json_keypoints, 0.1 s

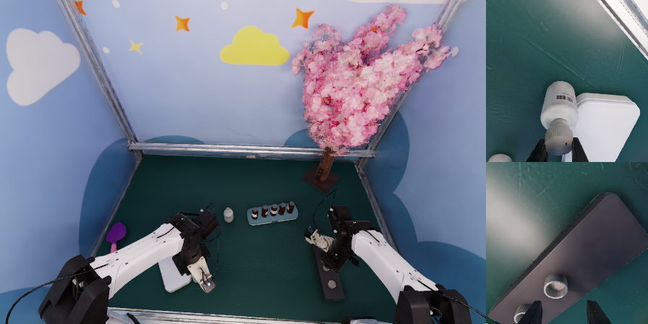R 217 -300 69, 5 -2 -100, 70 -72 5, 38. L 196 158 82, -4 5 -100, -61 79 6, 22. Camera -56 -1 860, 68 0 -73, -1 -100 0
{"right": {"points": [211.1, -297.8, 188.6, 196.4, -279.6, 67.4, 236.8, -321.1, 70.1]}, "left": {"points": [200.8, 152.2, 202.2, 183.1, 174.2, 83.7, 208.5, 141.3, 81.1]}}

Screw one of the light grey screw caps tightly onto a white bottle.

{"right": {"points": [208.5, -297.4, 187.7, 190.8, -278.5, 67.0, 231.6, -319.8, 68.5]}, "left": {"points": [205.4, 152.3, 202.4, 194.9, 158.0, 82.6, 208.9, 143.8, 82.3]}}
